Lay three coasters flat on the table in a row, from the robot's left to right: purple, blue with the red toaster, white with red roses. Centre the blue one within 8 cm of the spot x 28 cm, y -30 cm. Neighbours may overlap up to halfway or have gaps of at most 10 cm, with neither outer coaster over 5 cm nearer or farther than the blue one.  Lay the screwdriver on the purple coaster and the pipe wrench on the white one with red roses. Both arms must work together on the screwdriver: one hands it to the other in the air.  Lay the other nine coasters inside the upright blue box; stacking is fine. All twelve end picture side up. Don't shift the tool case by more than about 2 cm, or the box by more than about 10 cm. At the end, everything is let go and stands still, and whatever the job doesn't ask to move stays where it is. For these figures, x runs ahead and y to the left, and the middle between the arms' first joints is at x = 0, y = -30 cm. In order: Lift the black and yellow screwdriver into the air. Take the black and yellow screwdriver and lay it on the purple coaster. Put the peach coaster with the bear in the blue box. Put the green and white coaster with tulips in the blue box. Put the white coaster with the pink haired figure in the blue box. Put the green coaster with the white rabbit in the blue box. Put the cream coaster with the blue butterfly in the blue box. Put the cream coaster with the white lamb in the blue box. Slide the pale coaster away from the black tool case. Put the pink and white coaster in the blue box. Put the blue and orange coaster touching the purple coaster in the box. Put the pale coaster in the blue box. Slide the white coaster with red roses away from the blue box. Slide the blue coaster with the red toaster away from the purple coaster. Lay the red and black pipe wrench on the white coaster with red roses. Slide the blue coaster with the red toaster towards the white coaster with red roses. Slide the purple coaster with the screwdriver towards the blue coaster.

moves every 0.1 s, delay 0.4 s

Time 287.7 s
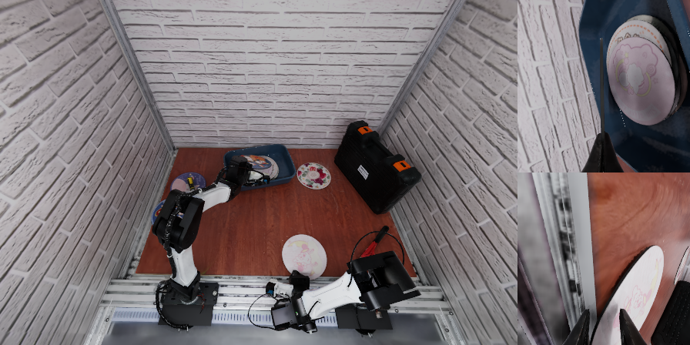C551 R542720299500570571501429570028 L494688408527552581482586451002

R518488502509501495476 L504542481475507507516
R519476504514501494481 L505532483476507506508
R516463507519500494484 L509509492484506502506
R514456509522500494487 L511494496489506500500
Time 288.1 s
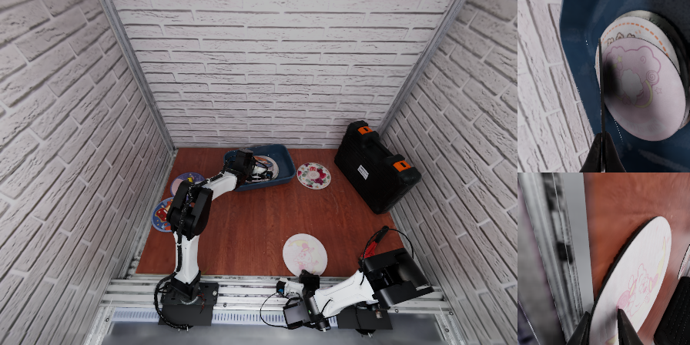C551 R549721299500571570501430571020 L496696412523565572476576439013

R510449511522499496490 L511476495498506496507
R506444513522498497492 L511462496504506493506
R503441522521497498495 L511458495507506492500
R499439529520497500500 L511449496510506491500
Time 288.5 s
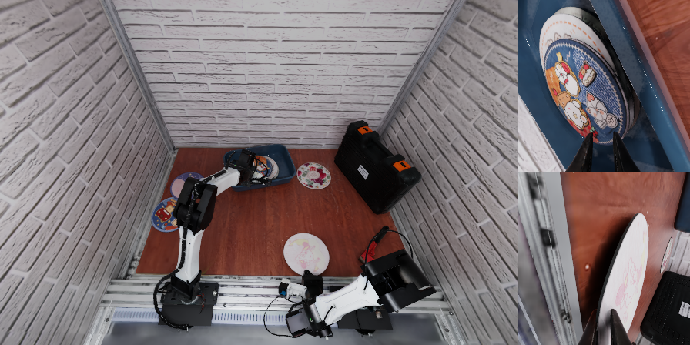C551 R550711300500559580499420559009 L494705408516581556470558424020

R498444537517498501500 L513454500510506491500
R498446544517498500500 L514466501508506492500
R501459537513498497500 L514478503506506493500
R502470528510498497499 L514482503505506493500
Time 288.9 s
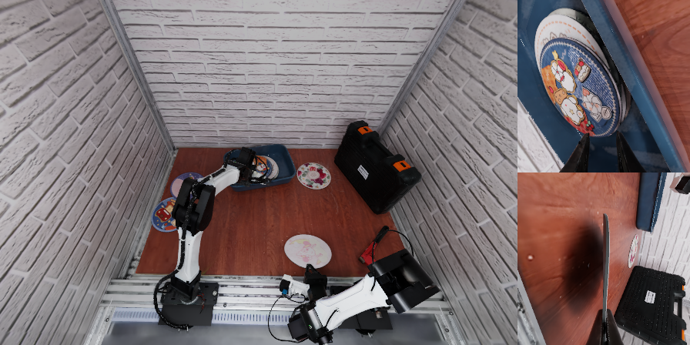C551 R550696304499546589499411546002 L492700405516582555470557424026

R498483515508496496499 L514481503505506493500
R496489508507496496499 L515480504506506493500
R496493504507496497499 L513481504506506494500
R496494504506497498499 L511483504505504495500
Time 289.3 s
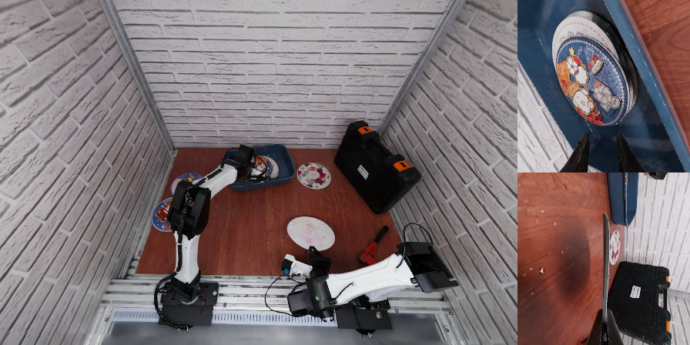C551 R552684315502540592504408539002 L492696405517580557470559425026

R497494504506498499499 L507489502503503497500
R497494503506498500499 L504495501
R498495503506499500499
R499497502504499500499
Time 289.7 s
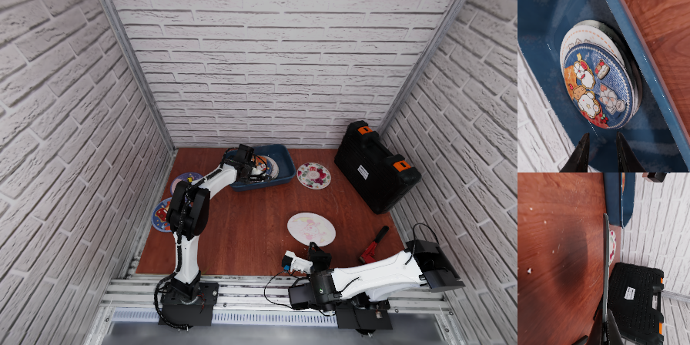C551 R552683316502539592501408539002 L495693405523577559470563428026

hold
hold
R501502500
R501502500
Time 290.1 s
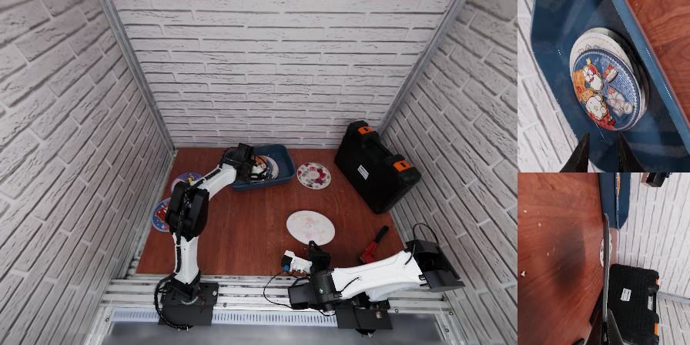C551 R551681317500535594500406535002 L496692405525576559470564430026

R501502500
hold
hold
hold
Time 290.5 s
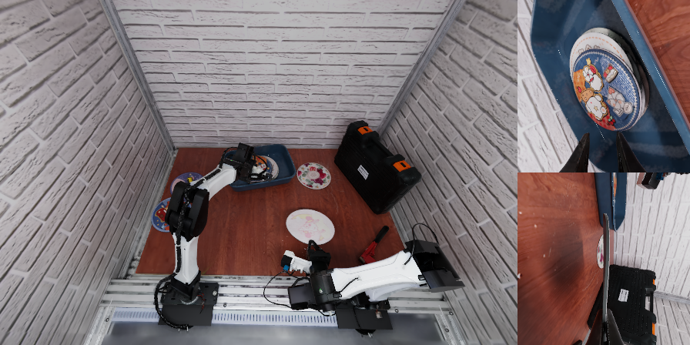C551 R551681317500534594500406534002 L496692405525576559470564430026

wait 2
L499502500
L499502500
R489498506500497502499 L496502498498492497500
R478494513501494505499 L492503495496485493500
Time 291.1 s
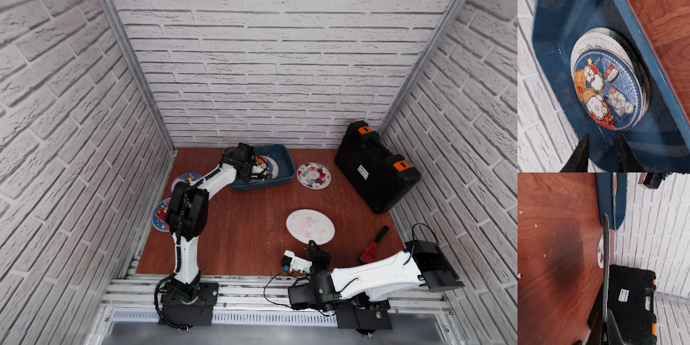C551 R551681317500534594500406534002 L496691406525576559470565430026

R475489520501492506499 L487504489492473486500
R474484522502490505499 L482506482489463481500
R474482523503488503499 L480506476486458478500
R474482523503487501499 L479505474486455476500
R471483522502485501499 L480505474485454476500
R467482521502483503499 L480507472485453475500
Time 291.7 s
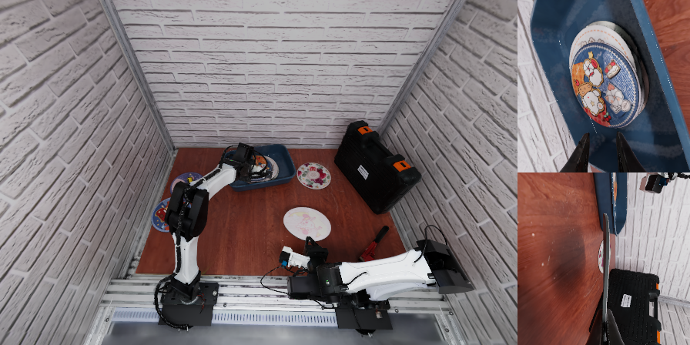C551 R549681323496535594503406535002 L493692404520577560490562423026

R461478526503479504499 L481508472484453475500
R456473531504475506499 L480510471484453475500
R452468541506473506499 L481509471484453476500
R448464548508470506499 L482509471484453476500
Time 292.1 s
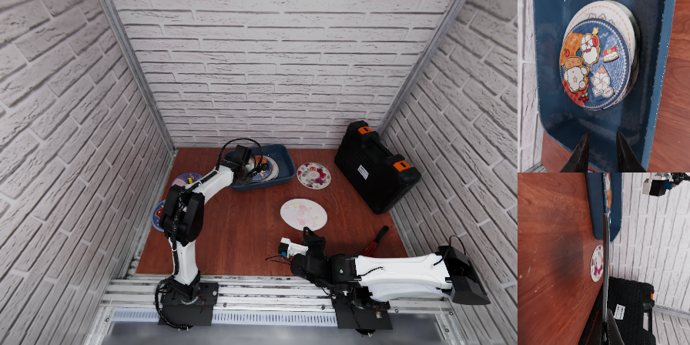C551 R546679331490533594498406533002 L488692399513581557537549421026

R446468557507471504499 L480508472485454476500
R444465563508472505499 L479507473485455477500
R443465568507475507499 L478507473488463481500
R445470570506478507499 L479506473491471485500
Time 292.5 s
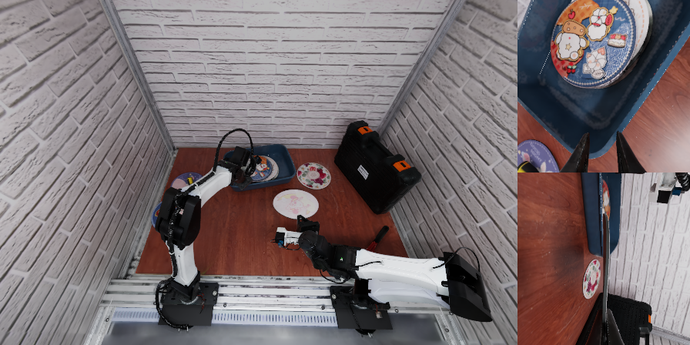C551 R541678344479535591491406534002 L485692392510586550576526441026

R446476570505480506499 L481507475494482491500
R448479570504481505499 L485506479496490495500
R450481569503481504499 L490505486497495497500
R452484569503482504499 L494506490498498499500
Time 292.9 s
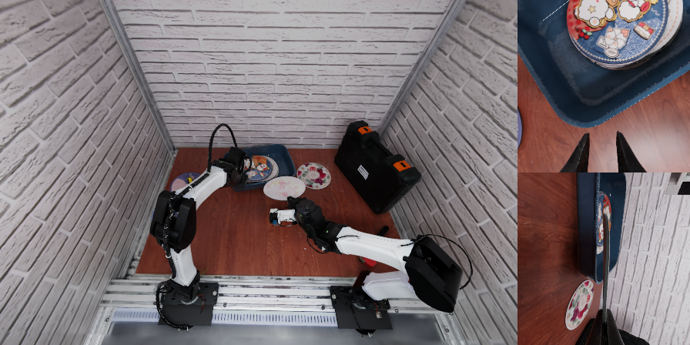C551 R532679367469540586484408537002 L478693386508589544596505473026

R457492565500484501499 L496506493
R460501560497486499499 L497506493
R467514546493489496499 L497505494
R472524534489491494499 L497505494
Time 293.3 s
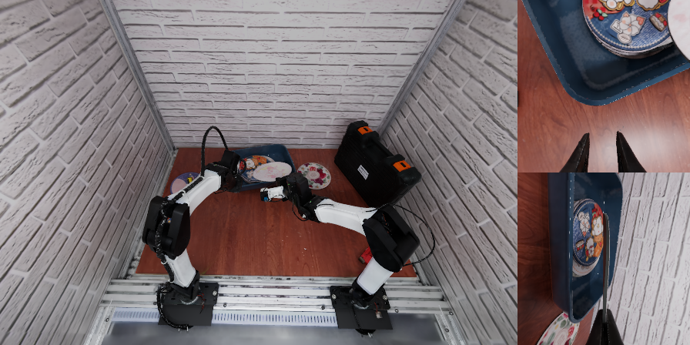C551 R521680392461542582481409537002 L475692382508590543598501480026

R479533518486492492499 L498504496
R483537510484493492499 L499501498
R491535497482494491514 L499500500
R497536489480495490509
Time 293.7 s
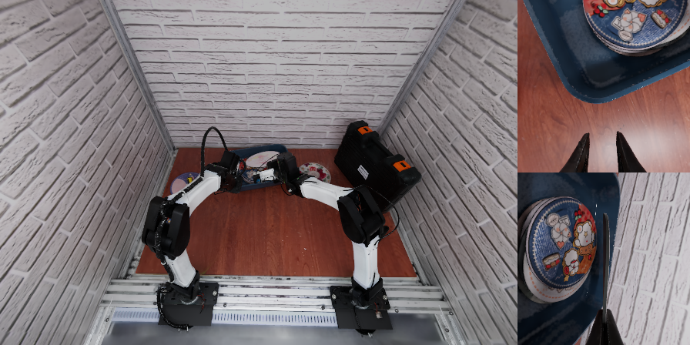C551 R513685411459549577475413542002 L475694381508590542598501480026

R503545480476495488517
R503541480475495488509
R499521487481495492506
R496504492487495496500
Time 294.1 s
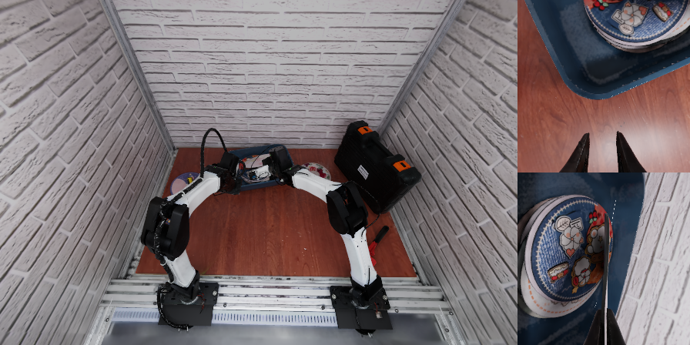C551 R511694414463563568467423554013 L474694380508590542598500481026

R496483492495496501506
R496468492502495505506
R496465491504495507500
R496457490506495508500
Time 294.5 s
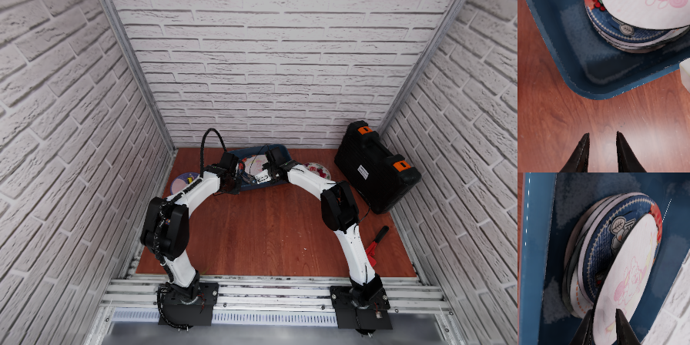C551 R513703411472580554458440568021 L474694380508590542598500481026

R492456497507495509500
R489462501507495509500
R488472503506495508500
R488479502504495507500
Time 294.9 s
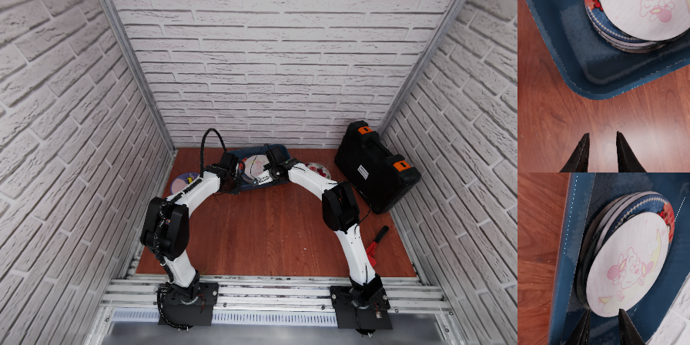C551 R515701407474582551457443570026 L474694380508590542598500481026

R489480501504495507500
R488479502504495507500
R490480502504496506500
R493482502504497504500
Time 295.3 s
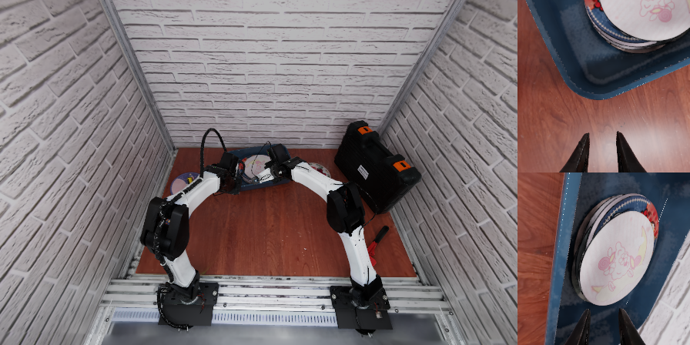C551 R515697407473580553458440568026 L474694380508590542598500481026

R496488502503498503500
R498495501
hold
R501504500
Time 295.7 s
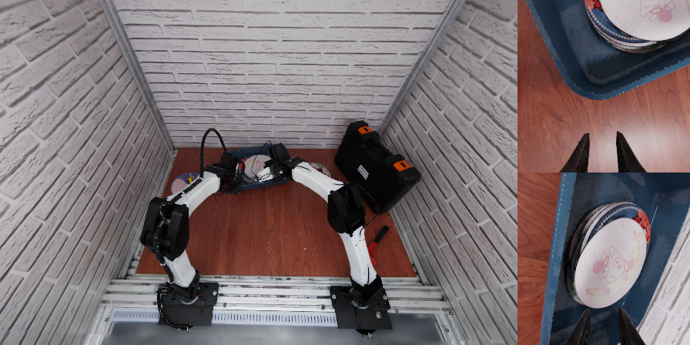C551 R513693407467577554459436565026 L474694380508590542598500481026

R502505499
R502505499
R508498505498507504540
R513489511498514509540
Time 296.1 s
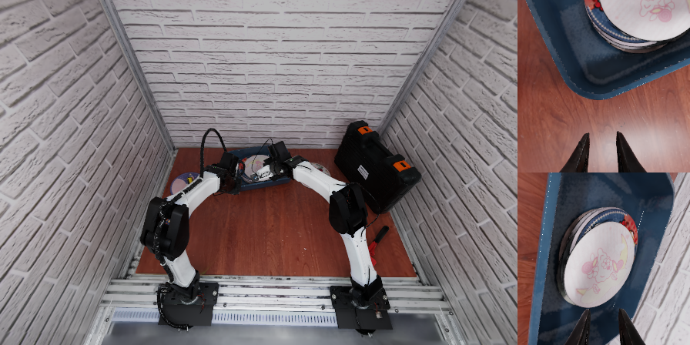C551 R512691408464575556460434563026 L474694380508590542598500481026

R528484521498526518524
R540480529498535525505
R549482533497541529500
R552485535497544531500
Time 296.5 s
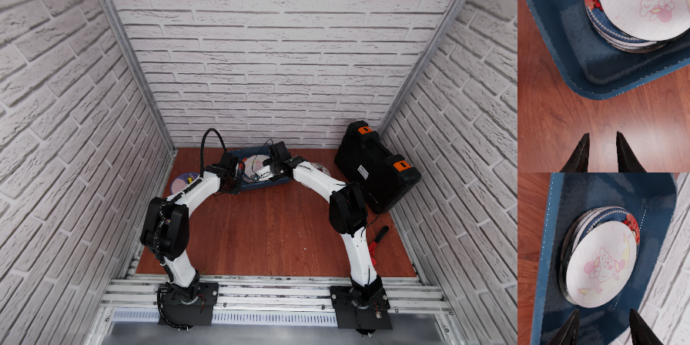C551 R514691408465576556463434566066 L474694380508590542598500481026

R552492533496545531500
R551496530495545531500
R550496530496546531500
R551497530496546531500
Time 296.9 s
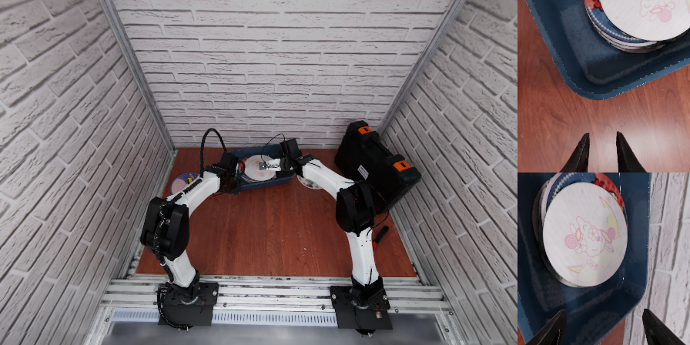C551 R529688417470570565503433574070 L474694380508590542598500481026

R552499531496546531500
R551502534497546531500
R551517537497546531500
R550540534495545531500
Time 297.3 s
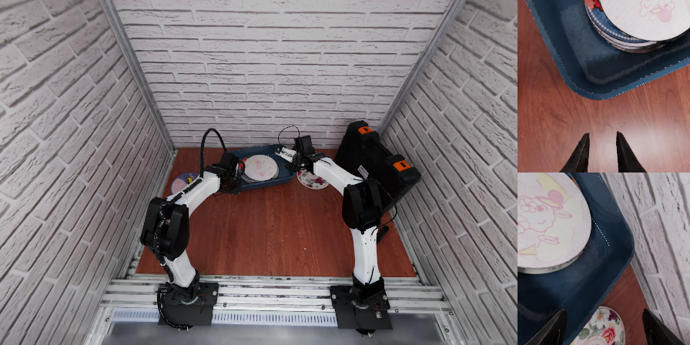C551 R546688425482568571552445565070 L474694380508590542598500481026

R551564531492544531500
R550573530493543530500
R544569529495538526500
R537561527498533522500
